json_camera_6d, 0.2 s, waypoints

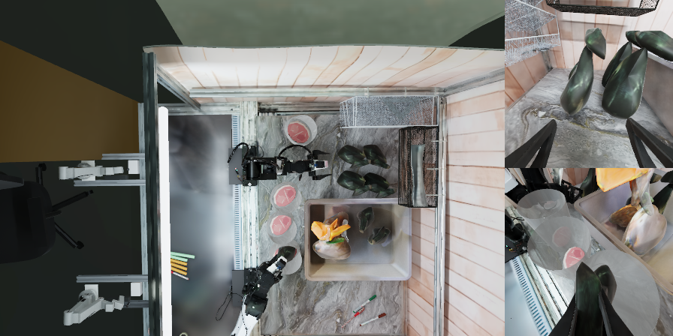R 115 404 1815, 47 -61 64, 78 62 2, 22. L 355 -17 1910, 98 -6 18, 7 100 -1, 95. Camera 2020, -1 3 -100
{"right": {"position": [0.115, 0.404, 1.815], "rotation": [0.407, -0.488, -0.772, 0.783, 0.622, 0.020], "gripper": 0.022}, "left": {"position": [0.355, -0.017, 1.910], "rotation": [0.183, -0.027, -0.983, 0.067, 0.998, -0.015], "gripper": 0.095}}

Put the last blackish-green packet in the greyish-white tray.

{"right": {"position": [0.114, 0.405, 1.727], "rotation": [0.390, -0.486, -0.782, 0.790, 0.612, 0.013], "gripper": 0.000}, "left": {"position": [0.356, -0.017, 1.910], "rotation": [0.182, -0.026, -0.983, 0.067, 0.998, -0.015], "gripper": 0.095}}
